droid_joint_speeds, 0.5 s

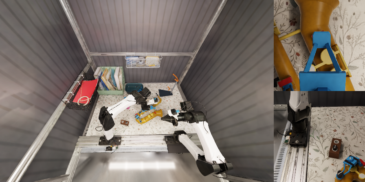R joints 3 45 55 -79 -73 -66, 94 -136 299, 1 96 -28, 100 -1 -2, 0. L joints -50 103 99 -62 17 31, 231 -53 213, 1 -49 -87, -99 -10 4, 31. Camera -125 54 897, 63 0 -77, -1 -100 -1

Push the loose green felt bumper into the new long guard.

[-0.01, 0.00, 0.00, 0.00, -0.01, 0.00, 1.00, -0.28, 0.45, 0.56, -0.47, -0.38, -0.67, 1.00]
